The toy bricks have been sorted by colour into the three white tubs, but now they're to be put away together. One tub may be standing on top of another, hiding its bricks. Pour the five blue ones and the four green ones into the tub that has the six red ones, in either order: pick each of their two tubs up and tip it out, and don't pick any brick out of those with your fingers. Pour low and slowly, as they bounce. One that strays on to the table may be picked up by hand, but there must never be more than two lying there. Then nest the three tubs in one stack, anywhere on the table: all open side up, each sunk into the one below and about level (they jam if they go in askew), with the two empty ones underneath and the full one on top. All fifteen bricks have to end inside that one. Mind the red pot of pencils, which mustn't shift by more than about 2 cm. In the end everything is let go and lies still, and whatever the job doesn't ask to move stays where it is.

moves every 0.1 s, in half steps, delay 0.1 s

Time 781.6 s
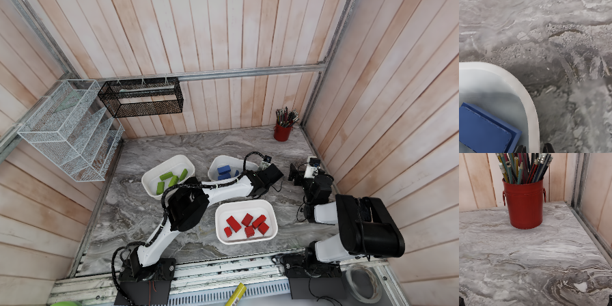C550 R577668372503518598600504496095 L529686368511572569592518466013

L497502497
L497502497499500502487
L498502499499500502487
L498500499500500500495
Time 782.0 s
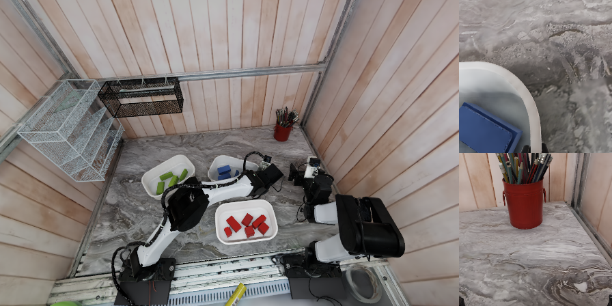C550 R577668372503518598600504496095 L528686368511572569592518466006

L499500497500500500495
L499500497500500500495
L498500499
L498500499
L498500499
L498500499
L488478497501500507495
L476454494501498513495
L471410485501494513495
L470366478502490510495
L487328455504482491495
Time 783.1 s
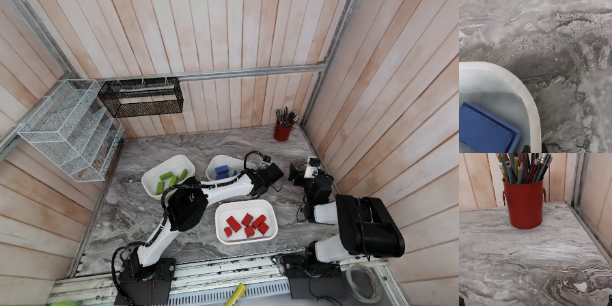C550 R577668372503518598600504496095 L526686367507574567591522466006

L497310427506476476495
L509312395502474460495
L515326376500472450495
L515340376496472439495
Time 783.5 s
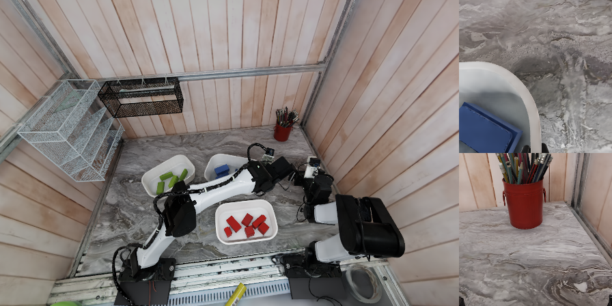C550 R577668372503518598600504496095 L529663356509575566596512474006

L516348383494470430495
L516350389491472424495
L517352390489474419495
L514368397490478424495
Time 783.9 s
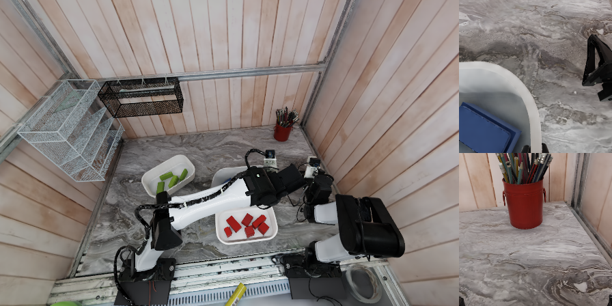C550 R577668372503518598600504496095 L533643337524571566597481485006

L511386404491482431495
L509414423492486442495
L507432440497490453495
L501452463499492467495
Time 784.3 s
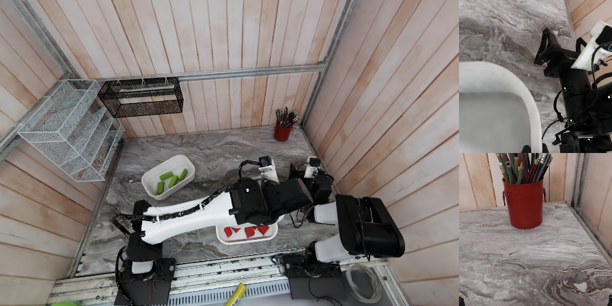C550 R577668372503518598600504496095 L536631321540566563588454492006

L494460478501494477495
L495460491504496480495
L494458498505496483495
L496454498507496483495
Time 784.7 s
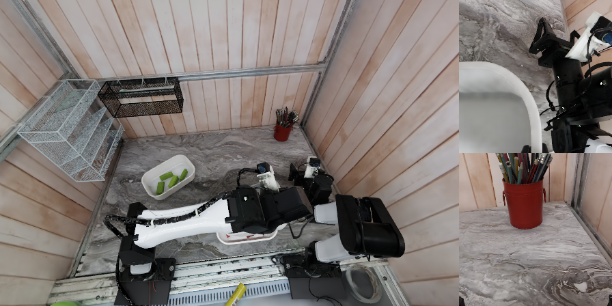C550 R577668372503518598600504496095 L536631317543566562586449495006

L496450498507496483495
L496452498506498485495
L494452498506498485495
L494458498506498487495
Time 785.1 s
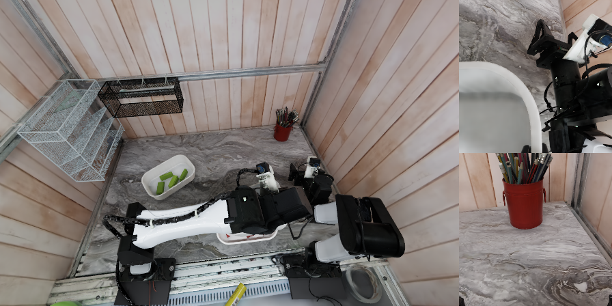C550 R577668372503518598600504496095 L536630317544564563585447495006

L496472500504498491495
L499492502
L504508502
L504512500
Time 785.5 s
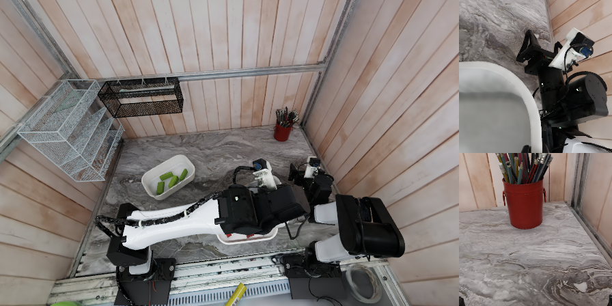C550 R577668372503518598600504496095 L535624317547560565581442494006

L504510500
L503508499
L502508501
L503508499
L503508499
L503508499
L502508501
L503508499
L503508499
L503508499
L502508501
L502508501
L502506501
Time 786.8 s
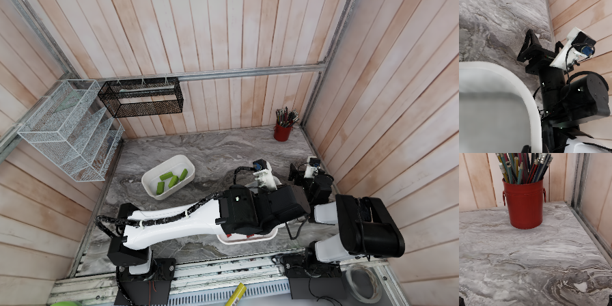C550 R577668372503518598600504496095 L535625317547560565582443494006

hold
hold
hold
hold
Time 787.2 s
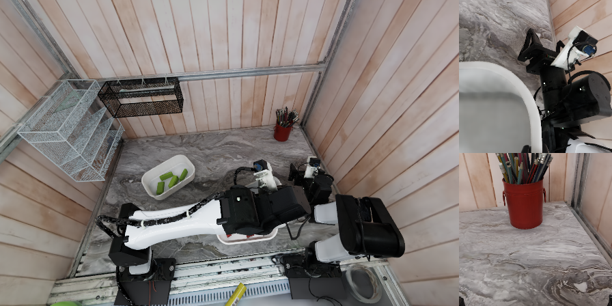C550 R577668372503518598600504496095 L535625317546560565582443494006

hold
L512480498499502482495
L522458499499502462495
L513440499497502442495
L499408497496502424495
L477390497495502415495
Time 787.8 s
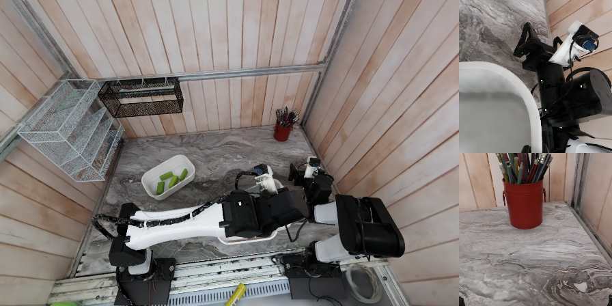C550 R577668372503518598600504496095 L537629317551557564577437494006

L467386501497502411495
L461406505498502420495
L459428504496502429495
L463438504497502437495
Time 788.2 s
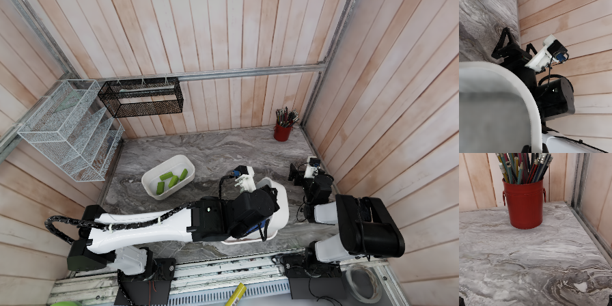C550 R577668372503518598600504496095 L529624317565541564556417496006

L464442502497504442495
L465438500498504445495
L465436500499504447495
L465432500499504447495
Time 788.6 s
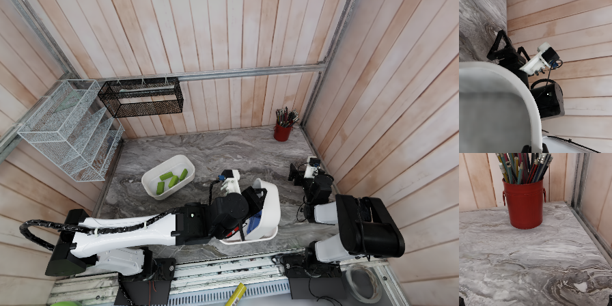C550 R577668372503518598600504496095 L522625317571531564542409498006

L465430500499504447495
L463430499499504447495
L462430497501506448495
L460430496501506448495
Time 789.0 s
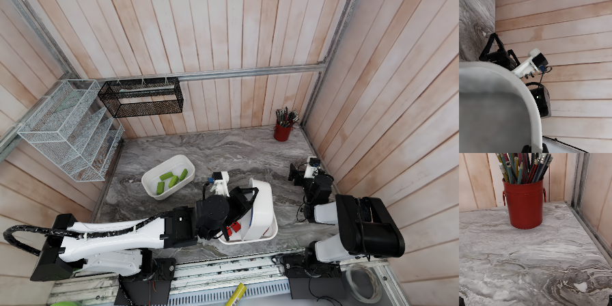C550 R577668372503518598600504496095 L516625318574522564529404500006

L460430498501506448495
L460432498501506448495
L460432498501506448495
L459436495501506448495
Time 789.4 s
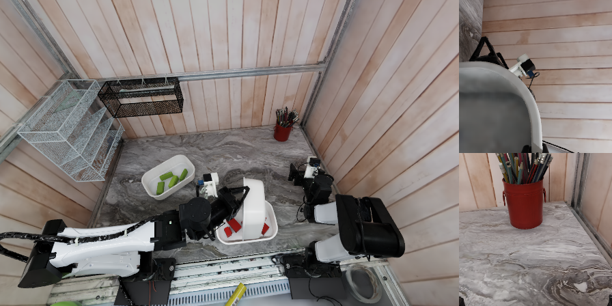C550 R577668372503518598600504496095 L509624319576512564515401501006

L459436493501508448495
L457436492502508446495
L456434492502508444495
L454434491503508443495
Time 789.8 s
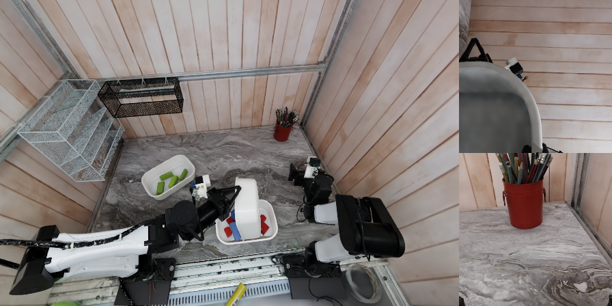C550 R577668372503518598600504496095 L503624320576502565501400502006

L449436491503508443495
L445438491504508441495
L443442490506508441495
L448450488506508446495
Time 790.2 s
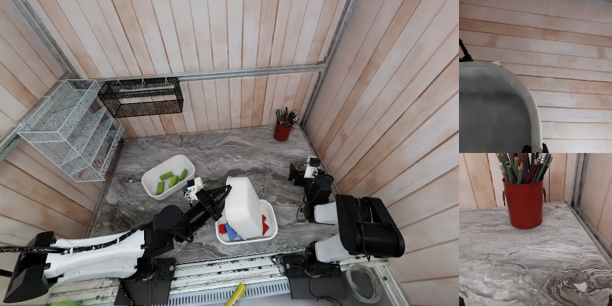C550 R577668372503518598600504496095 L495624320575490566484401503006

L453458488506508450495
L465462489506508461495
L474466491504508471495
L483460488506508476495
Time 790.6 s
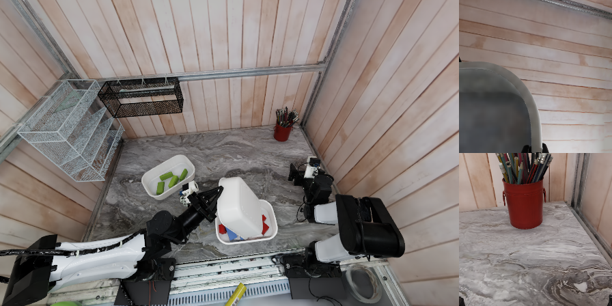C550 R577668372503518598600504496095 L490627321572482567473404504006

L489458486507508479495
L491458485507508479495
L493460486506508481495
L493462486505508483495
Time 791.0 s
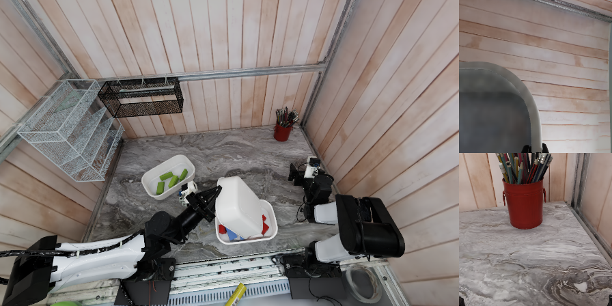C550 R577668372503518598600504496095 L489626321572480567470405504006

L495464487505508483495
L494466489506508485495
L495474491505506489495
L497486497502504494495
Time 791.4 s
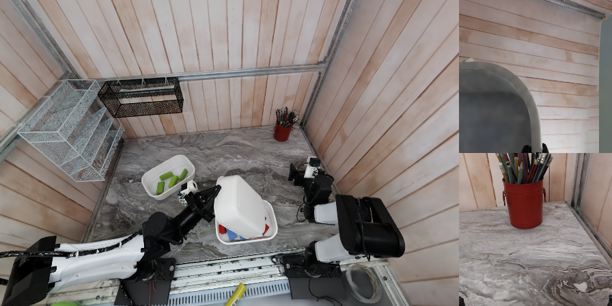C550 R577668372503518598600504496095 L488623320572475564465407503006

L499496497
hold
L501504503
L501506503
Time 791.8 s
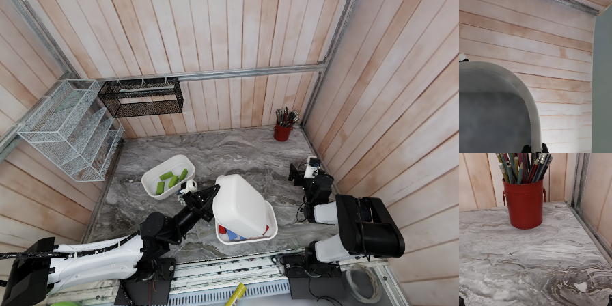C550 R577668372503518598600504496095 L488621320573472563462407503006

L501504503
L502504501
L502506501
L502504501
L502504501
L502504501
L500504500
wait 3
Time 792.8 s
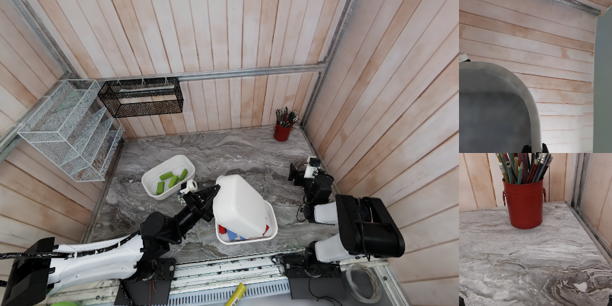C550 R577668372503518598600504496095 L488622320573473563463407503006

hold
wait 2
L509510504498502514495
L522524505496506529495
L533518514497510547495
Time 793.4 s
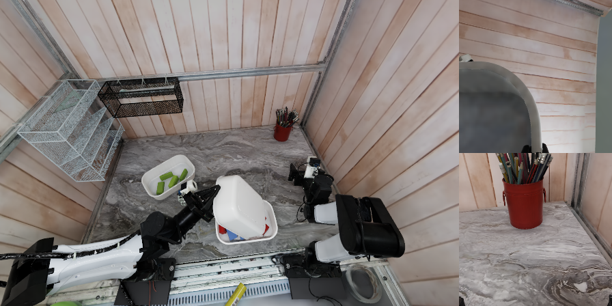C550 R577668372503518598600504496095 L488623320574476563466406504006

L541500520501512557495
L547480532507514569495
L551480538510518578495
L556498551511516590495
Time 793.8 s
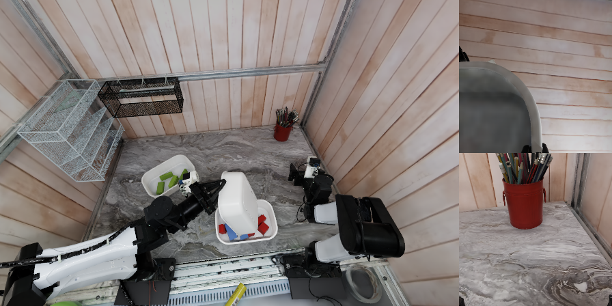C550 R577668372503518598600504496095 L493619325579494561489401504006

L557520555512514599495
L556544553511516601495
L550552550513518601495
L543558551514516602495
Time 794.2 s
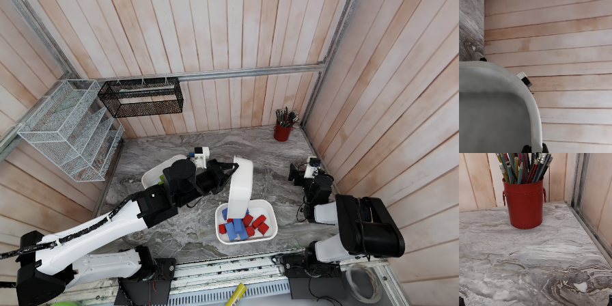C550 R577668372503518598600504496095 L503615335578523559530405498006

L539554552517516601495
L535564555520514598495
L529574558523514597495
L525596563526510596495
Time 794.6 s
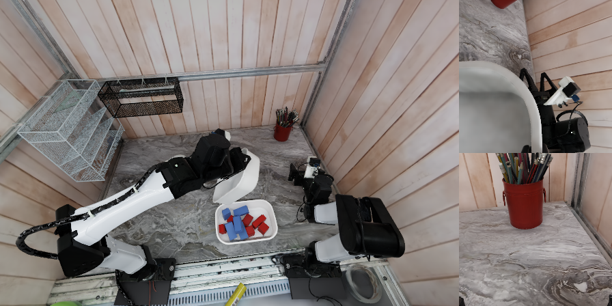C550 R577668372503518598600504496095 L513620345566550557566426488006

L526606566529510593495
L519624563528510591495
L511632564530510587495
L505640563529508583495
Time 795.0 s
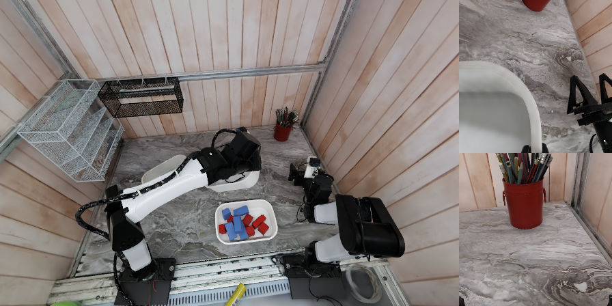C550 R577668372503518598600504496095 L520636355545566560589460478006

L503642564530508576495
L500640559528506567495
L501636557525506557495
L498628545522504545495
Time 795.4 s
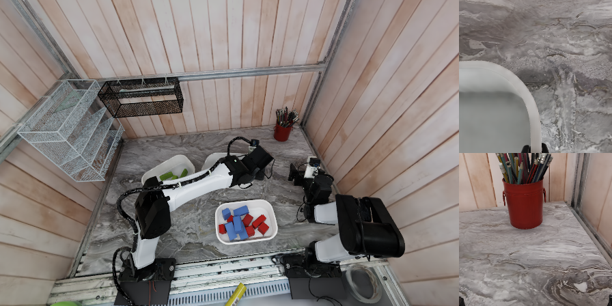C550 R577668372503518598600504496095 L521660363523572565596495472006

L495628533515504537495
L489614519510502528495
L490596513508502521495
L486572507505500518495
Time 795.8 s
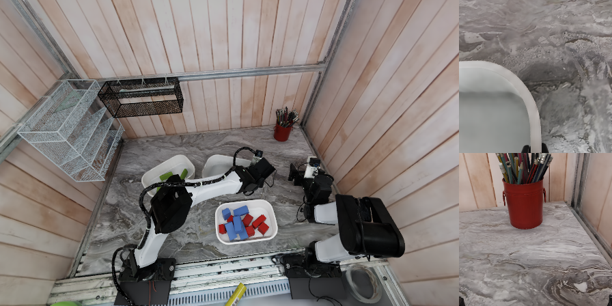C550 R577668372503518598600504496095 L521678366515573567595509470006

L484556506505500518495
L484538506504500517495
L485532504504500515495
L486532503502500516495
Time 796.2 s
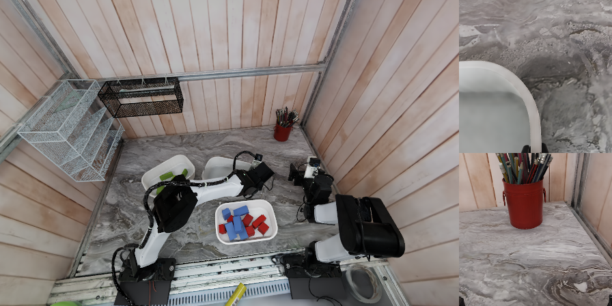C550 R577668372503518598600504496095 L521683367514572568595511469006

L484534502502500516495
L484532502500498515495
L485532500500498515495
L485528500501500513495
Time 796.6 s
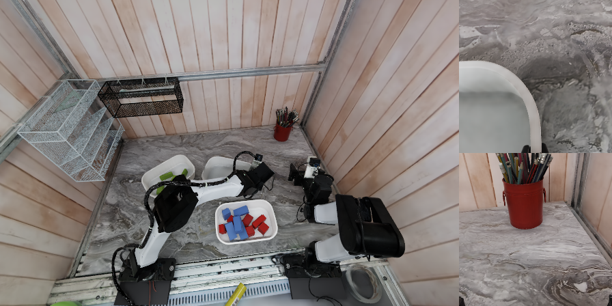C550 R577668372503518598600504496095 L521684367513571569594513470006

L490520498498500510495
L495510496
L497506497
L497506497
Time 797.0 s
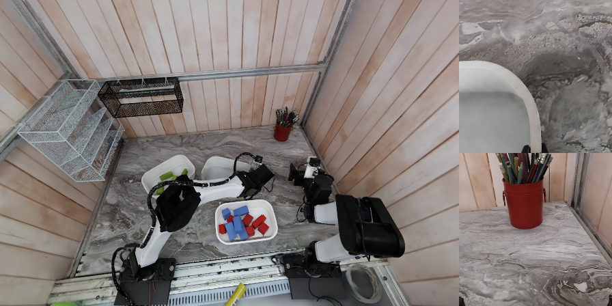C550 R577668372503518598600504496095 L520686367510571569594516470006

L497506497
L499506497
L499504497
L499504497
